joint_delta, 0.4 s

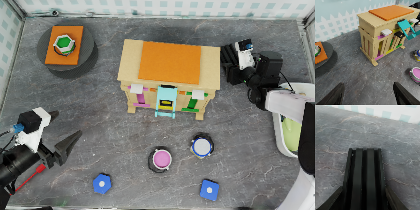R joints 1 126 67 22 -17 -12, 542 -255 16, 77 28 -57, 35 -94 1, 61. L joints 10 37 32 -28 42 25, 245 233 207, 73 -55 -41, -60 -80 -1, 73. Camera 122 1 729, 33 2 -94, 3 -100 -1

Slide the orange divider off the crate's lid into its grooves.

R499499505493496496520 L500500500500500500501
